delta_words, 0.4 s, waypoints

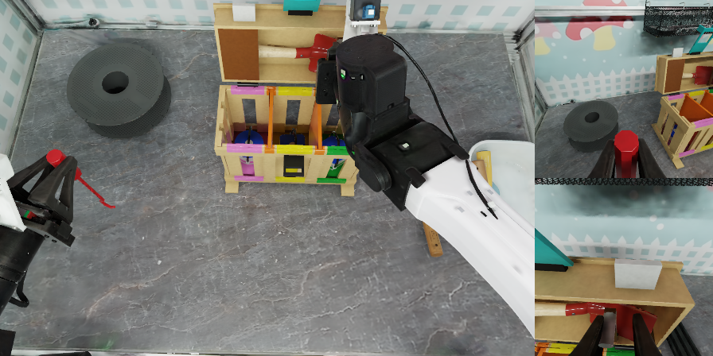R 114 464 366, 0 37 93, 100 -3 1, 27. L -268 443 173, 28 13 95, 96 0 -28, 18. Camera 729, -1 94 33, 100 1 0

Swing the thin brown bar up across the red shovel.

R left 4 up 4 ccw 1 tipleft 1 open 1 L close 18
